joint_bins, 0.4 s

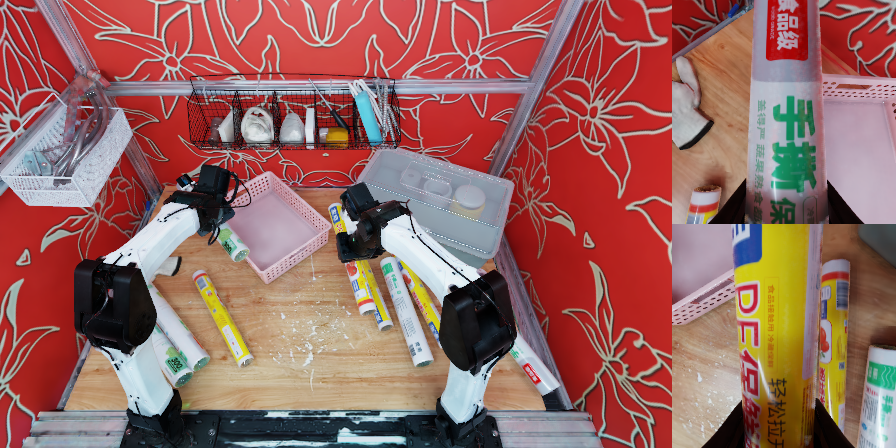R joints 30 103 91 -55 -4 15, 367 -87 156, 31 25 -91, 27 -95 -17, 39. L joints -11 107 92 -42 -26 -46, 478 284 170, 56 33 -76, 64 -76 14, 47. Camera -138 -59 874, 64 1 -77, 0 -100 -1

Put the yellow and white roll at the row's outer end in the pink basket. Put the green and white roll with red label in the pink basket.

128 128 128 128 128 128 68 98 209 215 81 104 98 91
